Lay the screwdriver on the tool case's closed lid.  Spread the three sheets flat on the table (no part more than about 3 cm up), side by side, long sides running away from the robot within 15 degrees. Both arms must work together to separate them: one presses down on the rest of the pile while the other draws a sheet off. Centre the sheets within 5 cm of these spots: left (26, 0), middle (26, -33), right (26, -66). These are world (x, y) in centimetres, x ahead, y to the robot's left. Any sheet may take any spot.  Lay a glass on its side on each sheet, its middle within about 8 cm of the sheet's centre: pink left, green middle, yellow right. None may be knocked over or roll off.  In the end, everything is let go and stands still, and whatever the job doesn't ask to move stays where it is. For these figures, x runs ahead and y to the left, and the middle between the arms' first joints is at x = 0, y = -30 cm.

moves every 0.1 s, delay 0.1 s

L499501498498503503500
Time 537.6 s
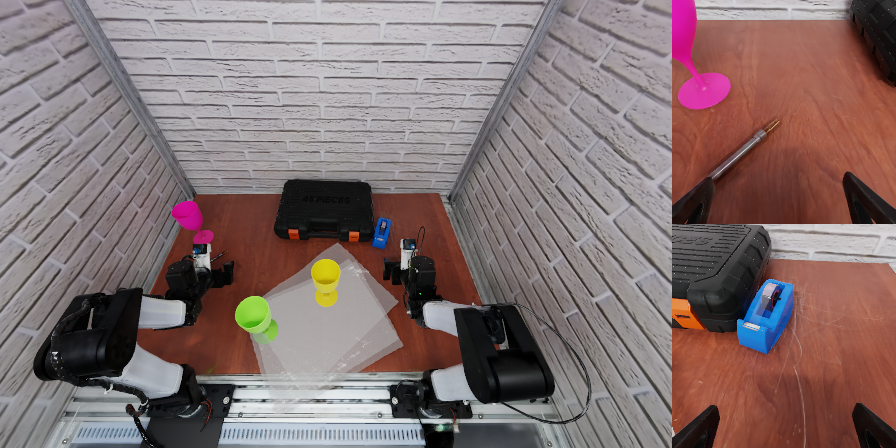C550 R559681363496547588600497506095 L405688364501548587600499499094

L498502497495505507500
L494501494492511513492
L490496494490516519492
L485490494489520522488
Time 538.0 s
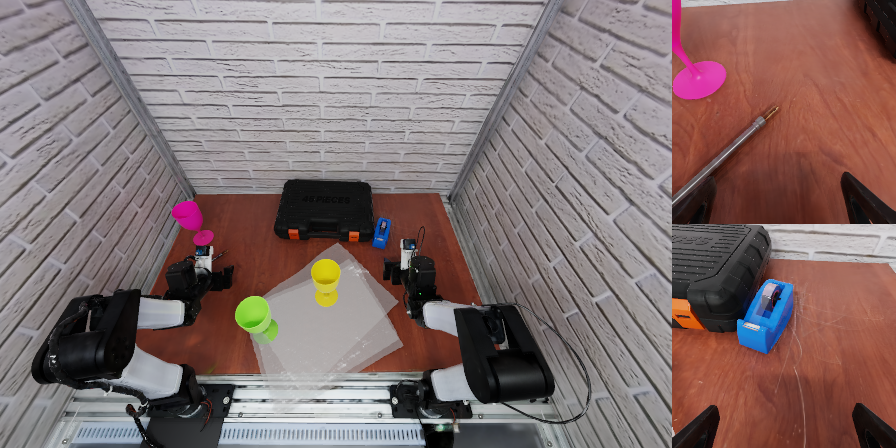C550 R559681363496547588600497506095 L403691362502555584600505494089

L486490493487523523492
L486494488485525522488
L486497484483526521492
L485497481483527520490
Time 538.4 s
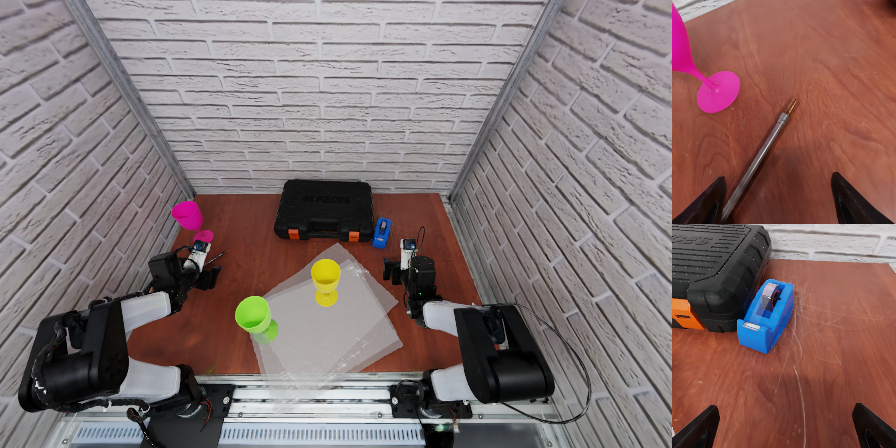C550 R559681363496547588600497506095 L395687361503565576592527473073

L484495480483528519493
L480493479483529517494
L478491477483529515500
L473492476483526512500
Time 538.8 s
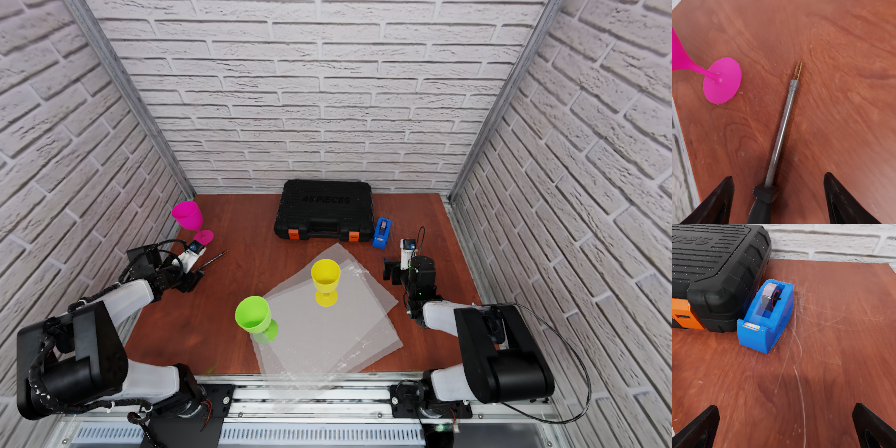C550 R559681363496547588600497506095 L385683357504576565577539450065

L472497473481523509500
L477501477483515504500
L484500482487508500500
L495499490493502496500
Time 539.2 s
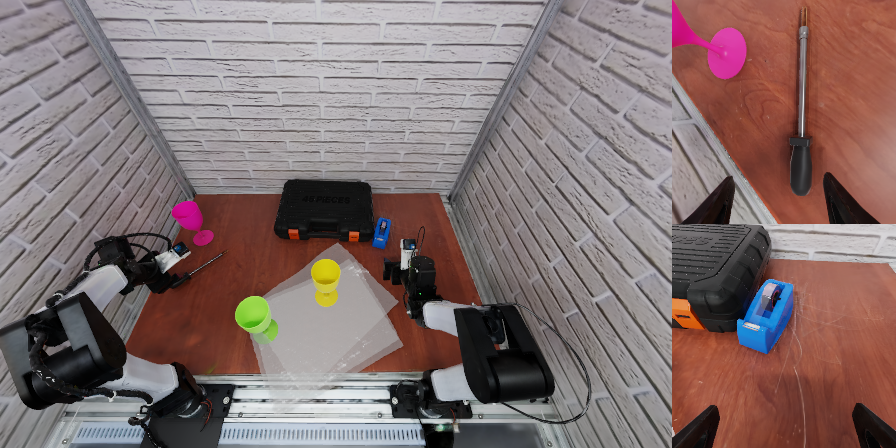C550 R559681363496547588600497506095 L373681353504585553566538435065

L499499495497498495500
L501499498498498496500
L501498500499499496500
L501498500499499497500
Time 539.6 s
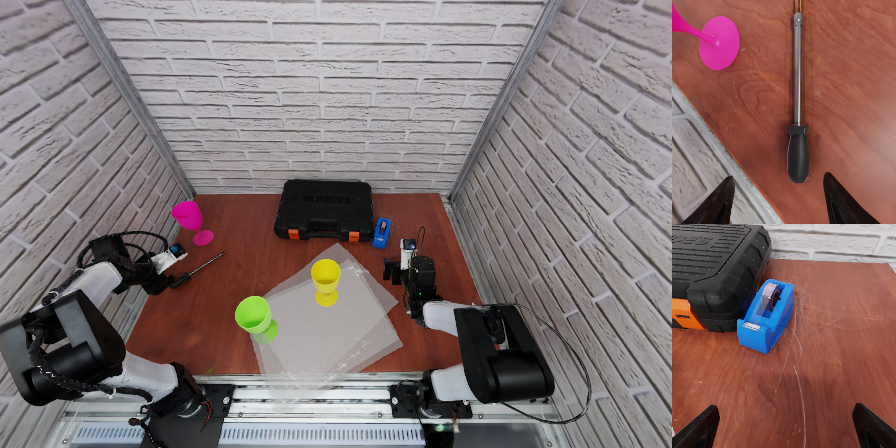C550 R559681363496547588600497506095 L373681351505586551567535434065

L501498501500499497500
L501498501500499497500
L501498501500499497500
L500498501
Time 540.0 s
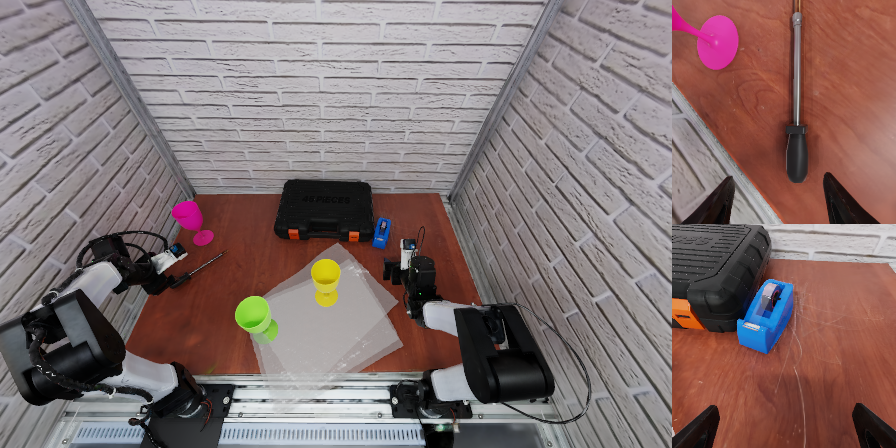C550 R559681363496547588600496506095 L373681351505586550567534434065

hold
hold
L503500500
L502499501
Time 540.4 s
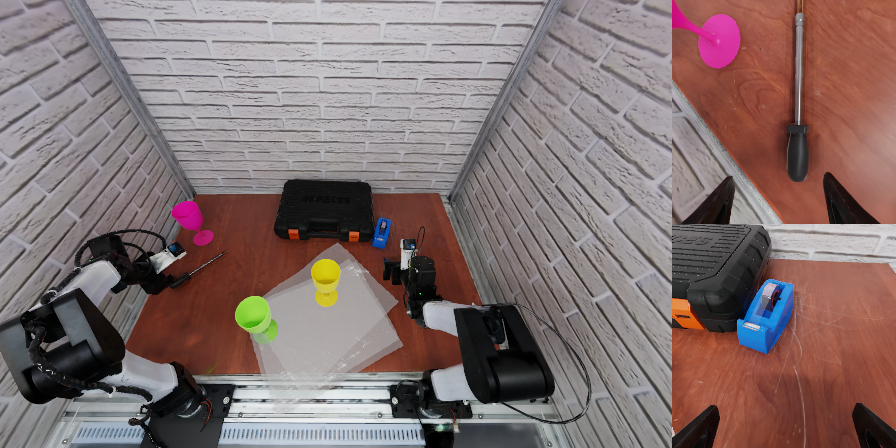C550 R559681363496547588600496506095 L373681351506586550568533435065

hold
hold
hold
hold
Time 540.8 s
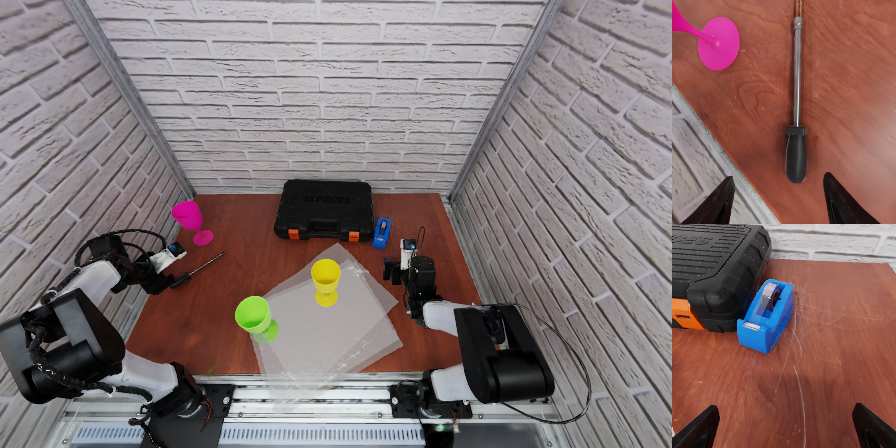C550 R559681363496547588600496506095 L373681351507586550568533435065

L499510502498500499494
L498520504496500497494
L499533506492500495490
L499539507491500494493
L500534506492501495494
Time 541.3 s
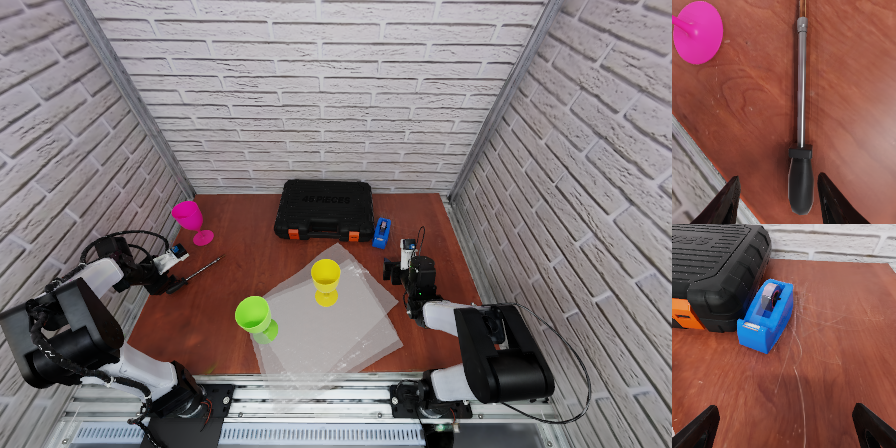C550 R559681363496547588600496506095 L373690352512590543571523433053

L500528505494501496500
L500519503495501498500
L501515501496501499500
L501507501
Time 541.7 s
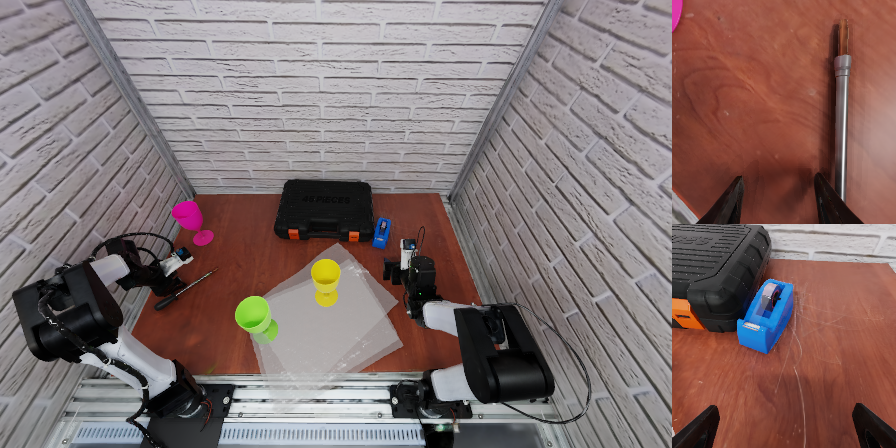C550 R559681363496547588600496506095 L373697353516591537571515432051

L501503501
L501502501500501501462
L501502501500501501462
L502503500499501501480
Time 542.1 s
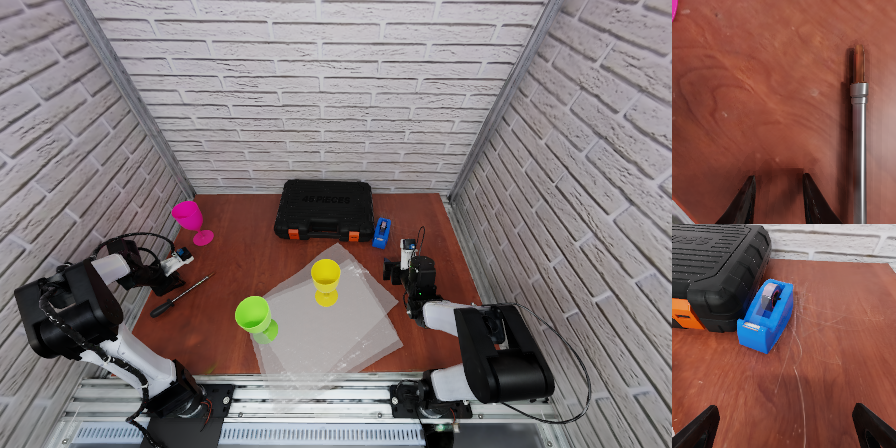C550 R559681363496547588600496506095 L373698353517592537571515432014

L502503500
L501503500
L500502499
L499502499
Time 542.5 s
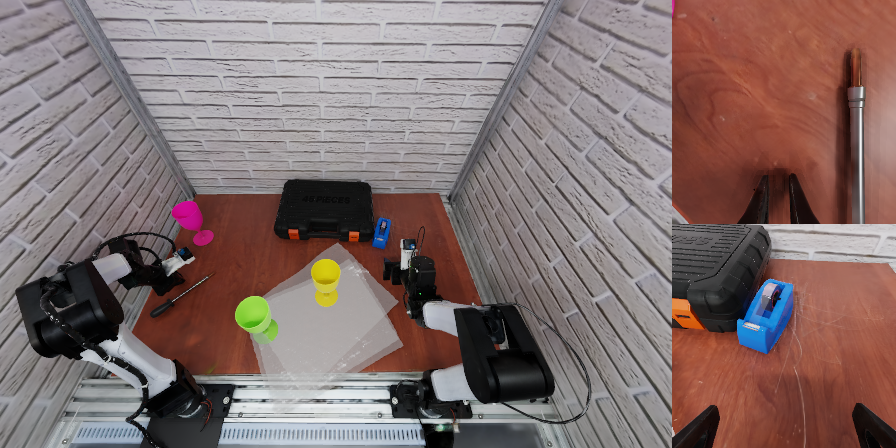C550 R559681363496547588600496506095 L373698353517592536571514431014

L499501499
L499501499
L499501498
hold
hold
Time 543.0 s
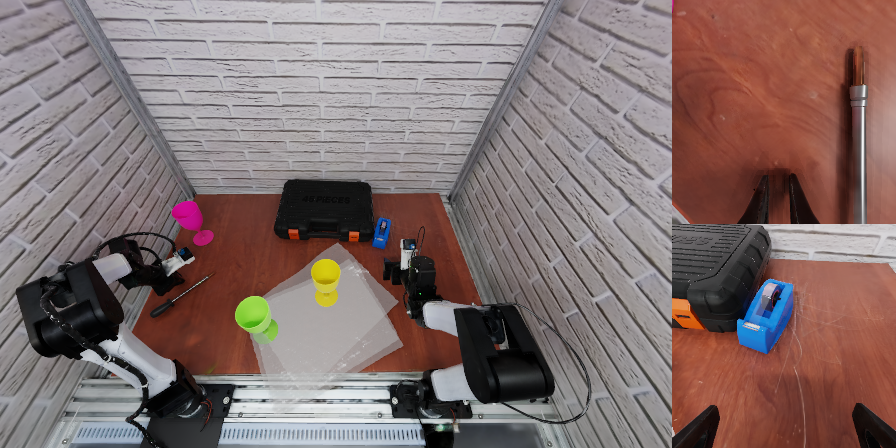C550 R559681363496547588600496506095 L373698353516592536571515431014

hold
L500497499501500501500
L500493500502500502500
L500478500510502503506
L499464500517504505506
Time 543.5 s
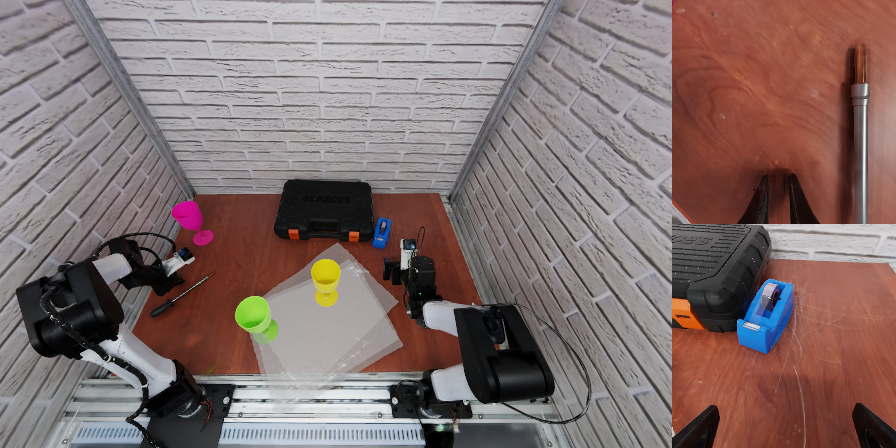C550 R559681363496547588600496506095 L373698353516592536571515431016

L502448494528508506519
L503438492536511507516
L508446481538511507517
L512456476537512508509
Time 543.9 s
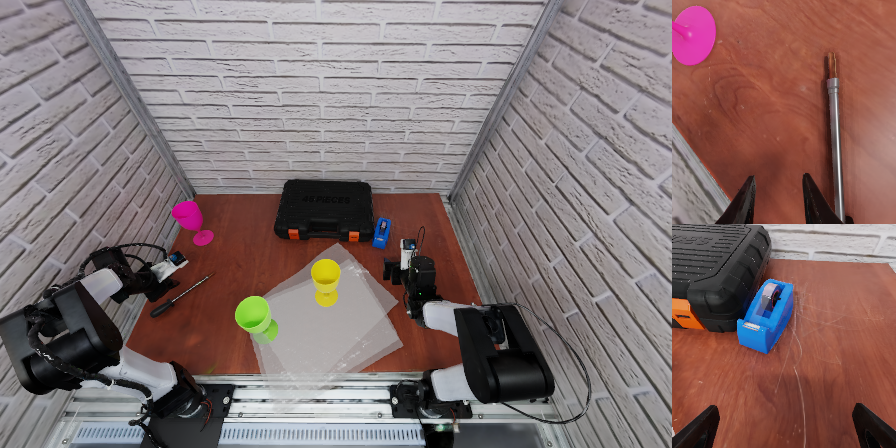C550 R559681363496547588600496506095 L373685347512580558566537435038

L511474475528508507506
L507485478520505505500
L503493487510501502500
L502497492503499499500
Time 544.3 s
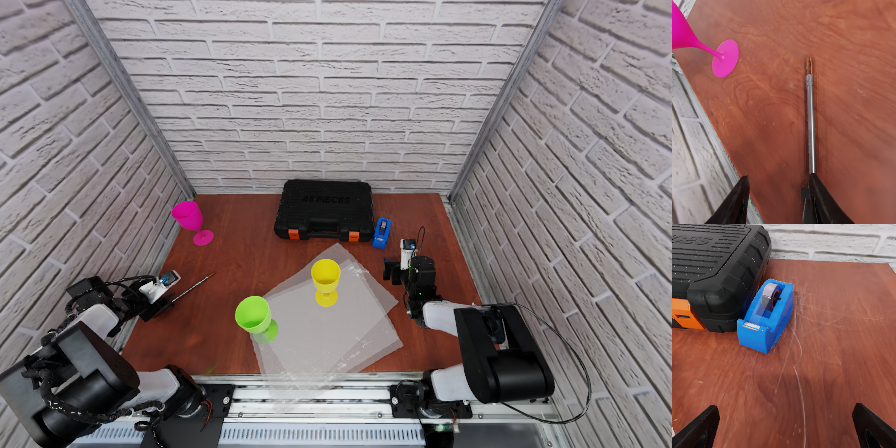C550 R559681363496547588600496506095 L375683337510569572564550442043

L502495498
L502495499
L502495499
L502494499
L502494499
L502495499
L502495499
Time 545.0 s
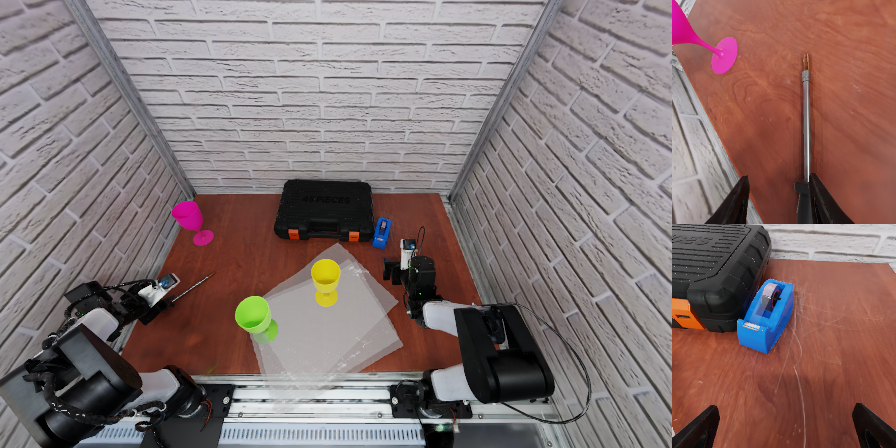C550 R559681363496547588600496506095 L375683336510569572564550442043

L503496500
L503498500
L503500500
L502501500
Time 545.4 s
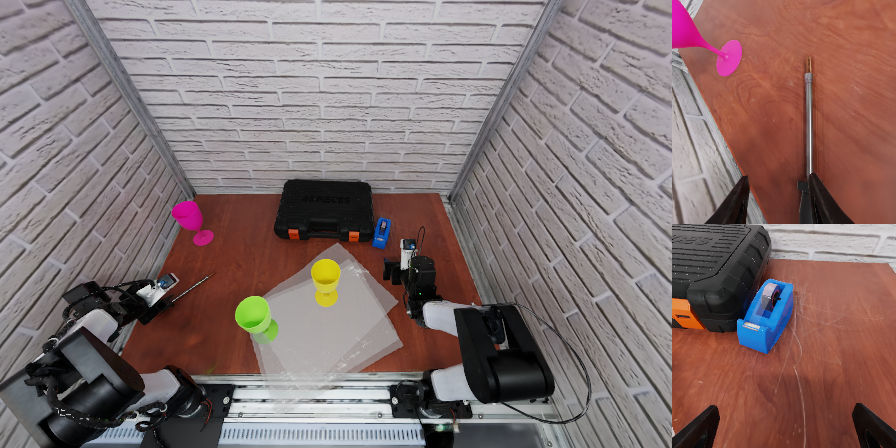C550 R559681363496547588600496506095 L375682336510568573564551443043

hold
hold
hold
L500509503498500497495
L500518507495500494495
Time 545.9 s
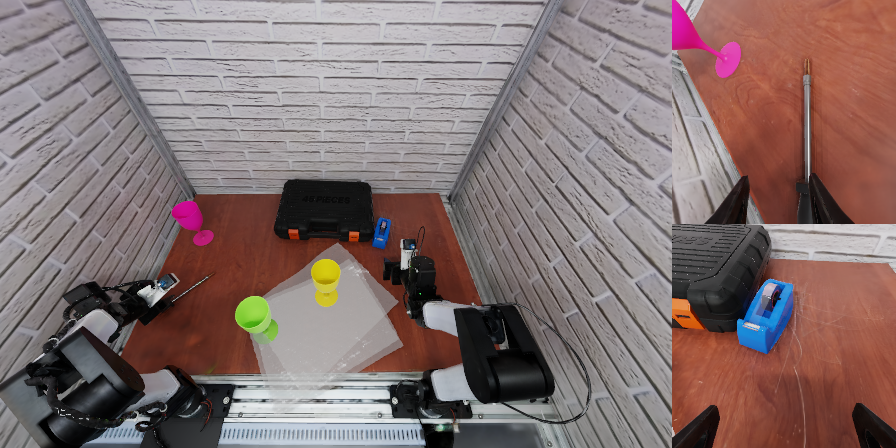C550 R559681363496547588600496506095 L375682336511568573564551443042

L502531509492501490490
L502537512490502489493
L499530513492502492494
L497523512494502494500
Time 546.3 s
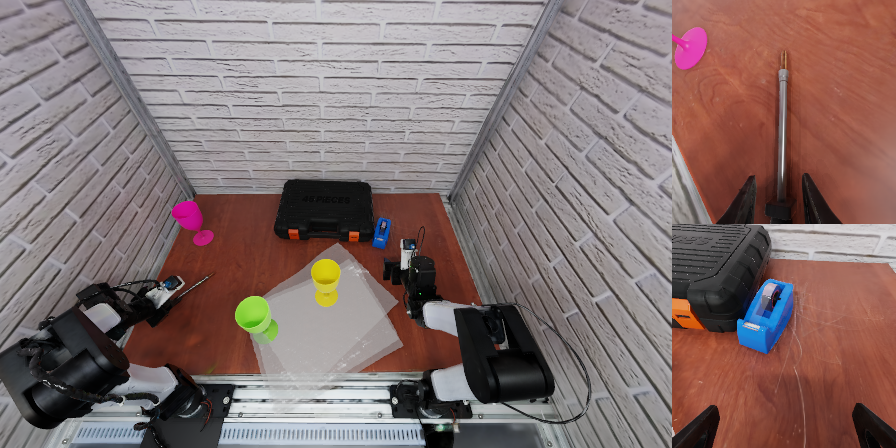C550 R559681363496547588600496506095 L379694337523574564569534436032

L495514509496501497500
L494510508497500499500
L495505507
L495504505
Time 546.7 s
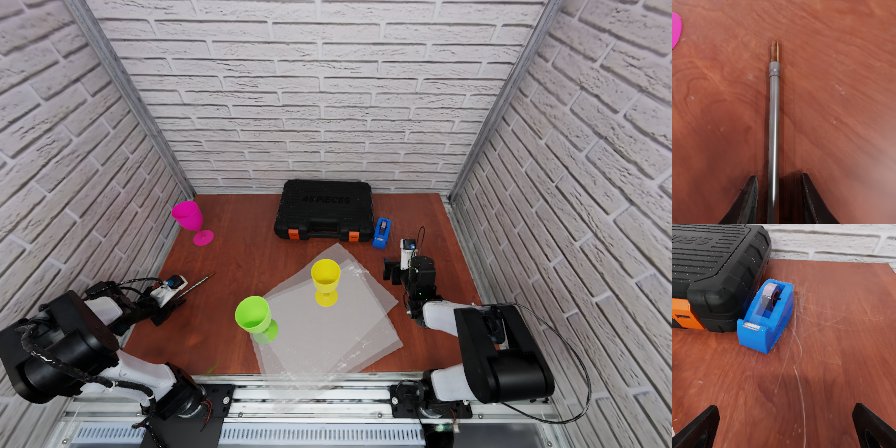C550 R559681363496547588600496506095 L378697338526575561570529435031

L496503504499500501469
L496503504499500501469
L497505502498500500488
L497503500497500500492
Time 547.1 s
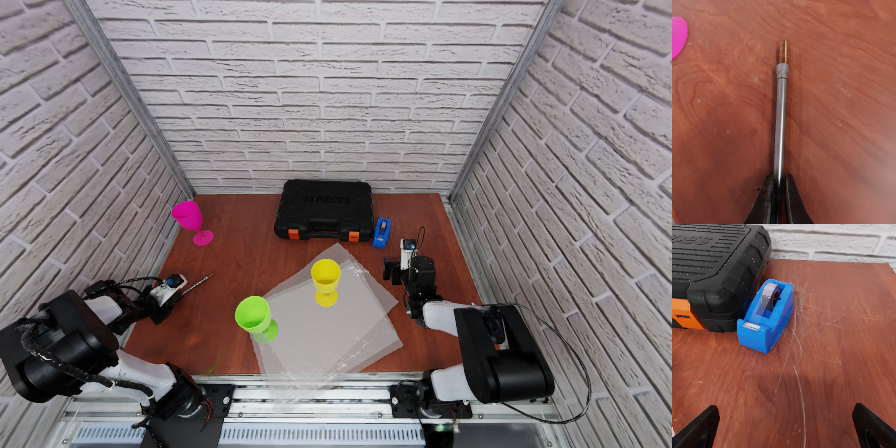C550 R559681363496547588600496506095 L378697339526574562570530435009

L497503500497500500492
L497503500497500500492
L497503501
L497503501
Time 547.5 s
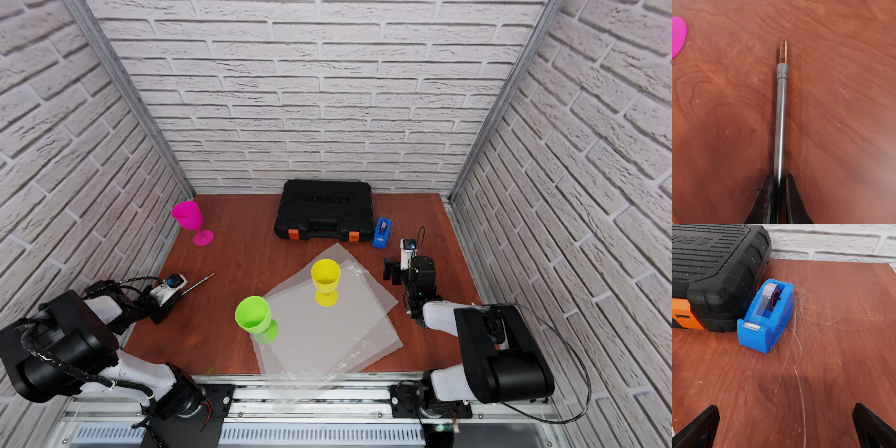C550 R559681363496547588600496506095 L378697339526574562570529435009

L497503501
L497503501
L496503501
L497503500
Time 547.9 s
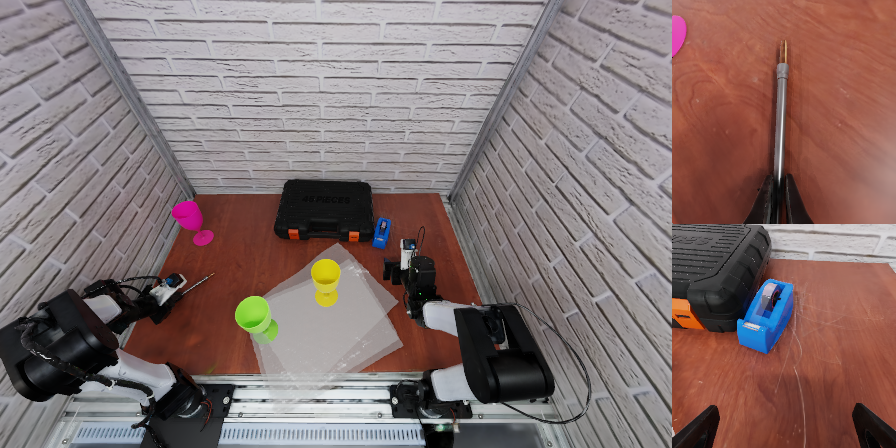C550 R559681363496547588600496506095 L378697339527574561570529435009

L498503500
L500503499
L500503499
L500503499
L500503499
L500503499
L500503499
L500503499
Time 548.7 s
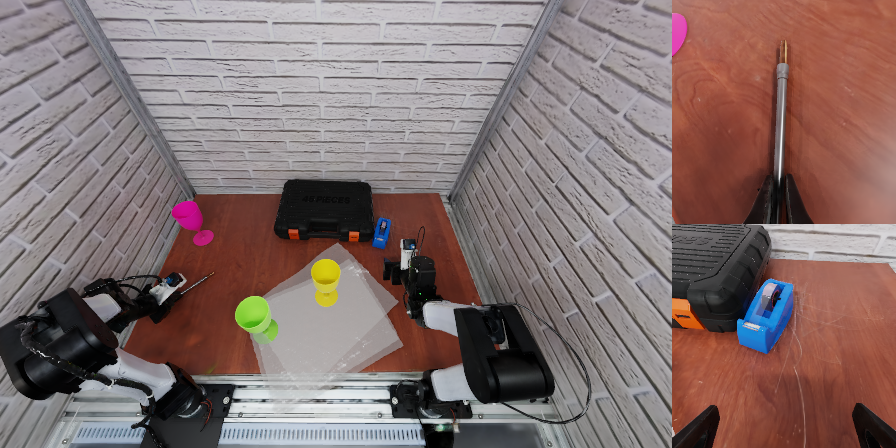C550 R559681363496547588600496506095 L377697339526575561570529434009

L500502499
L500502499
L500490499503499504492
L499477499507499508492
L509465507506500507492
L518452517506501504492
L535450536501505497492
L546453547496507491492
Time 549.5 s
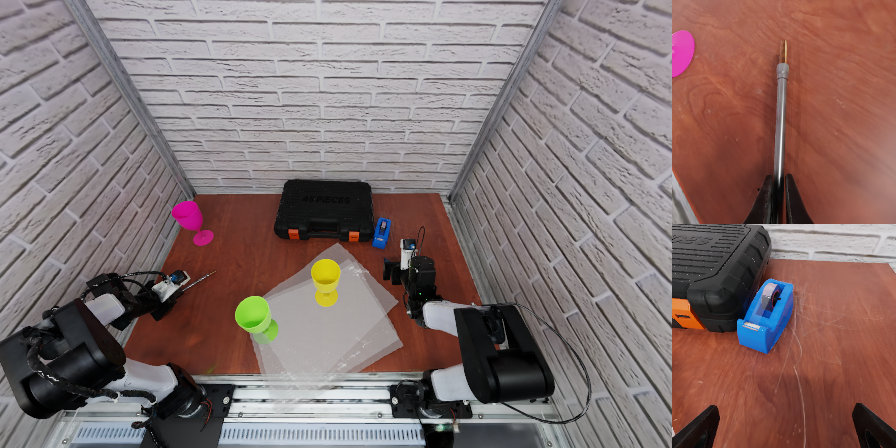C550 R559681363496547588600496506095 L383689343523576560565534432009

L554457555494508489492
L558463553493508489492
L560469549493507491492
L561469549495507493492
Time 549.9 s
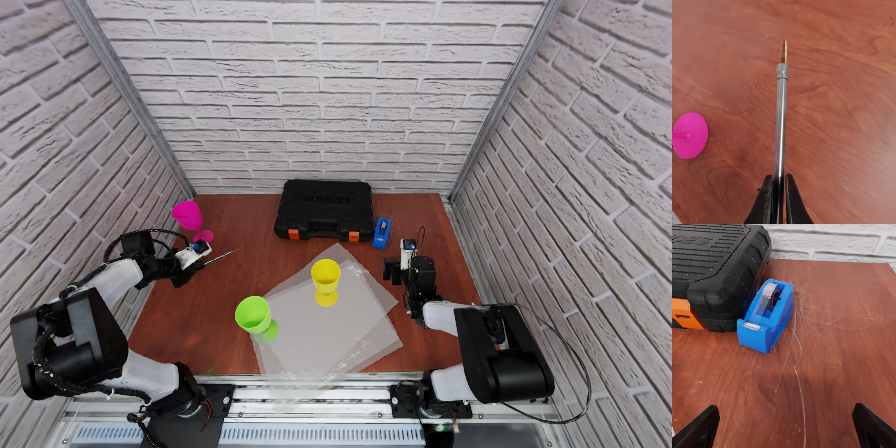C550 R559681363496547588600496506095 L402679361536579550555526421009

L561468551498505495492
L561468552499505497492
L562470552501503498492
L562471553503502499492
